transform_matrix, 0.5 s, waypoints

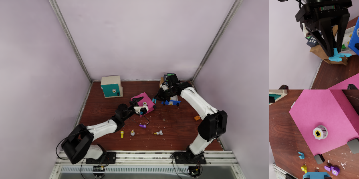R 362 -94 204, 21 60 -77, -15 -76 -63, 15. L 308 6 235, 63 -78 -1, -50 -39 -77, 68. Camera -112 59 873, 64 1 -77, 0 -100 -2
right matrix: 0.967 -0.145 0.210 0.362 -0.244 -0.764 0.598 -0.094 0.073 -0.629 -0.774 0.204; gripper: 0.015
left matrix: -0.593 -0.500 0.631 0.308 -0.494 -0.393 -0.775 0.006 0.636 -0.772 -0.014 0.235; gripper: 0.068

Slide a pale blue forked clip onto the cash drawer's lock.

right matrix: 0.859 -0.417 0.298 0.402 -0.484 -0.470 0.738 -0.079 -0.168 -0.778 -0.605 0.269; gripper: 0.000
left matrix: -0.563 -0.418 0.713 0.337 -0.514 -0.498 -0.698 -0.008 0.647 -0.760 0.066 0.247; gripper: 0.069
